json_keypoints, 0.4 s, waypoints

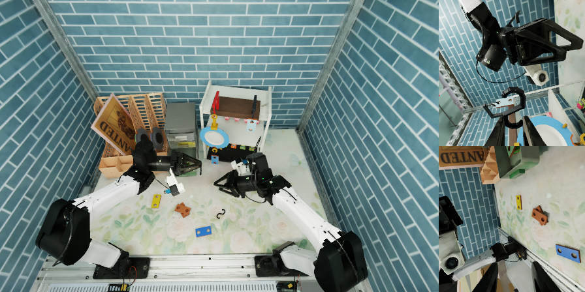R 239 -70 208, 18 85 -49, -10 -48 -87, 38. L 282 8 297, -2 -100 -1, 24 0 -97, 21. Camera -128 -60 894, 64 -1 -77, -1 -100 1
{"right": {"points": [217.5, -172.0, 266.5, 242.3, -55.7, 233.0, 236.3, -83.6, 182.4]}, "left": {"points": [284.2, 128.1, 297.7, 286.5, 8.2, 277.0, 276.8, 8.0, 316.7]}}

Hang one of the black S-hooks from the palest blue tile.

{"right": {"points": [253.0, -180.2, 291.9, 245.9, -59.8, 318.3, 259.8, -60.7, 261.7]}, "left": {"points": [286.7, 128.0, 298.7, 291.2, 7.9, 281.4, 281.8, 8.0, 316.2]}}
